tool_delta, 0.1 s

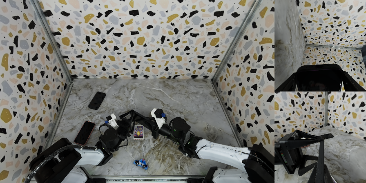R 52 671 390, -81 14 57, 58 6 82, 9. L -15 701 427, 52 0 85, -9 -99 5, 74. Camera 889, 1 76 65, 100 -1 0

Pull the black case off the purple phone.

R511466493510503497491 L501510497497505502490
